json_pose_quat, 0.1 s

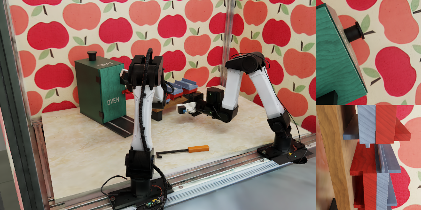R 426 -106 94, 97 26 -3, 2 1 100, 45. L 454 161 269, 90 37 24, -8 -40 91, 92. Camera -699 577 632, 83 -40 -40, -43 -90 0
{"right": {"position": [0.426, -0.106, 0.094], "rotation": [0.426, 0.435, 0.569, 0.553], "gripper": 0.045}, "left": {"position": [0.454, 0.161, 0.269], "rotation": [0.318, 0.425, 0.448, 0.719], "gripper": 0.092}}

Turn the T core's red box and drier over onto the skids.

{"right": {"position": [0.428, -0.114, 0.103], "rotation": [0.414, 0.416, 0.576, 0.569], "gripper": 0.046}, "left": {"gripper": 0.093}}
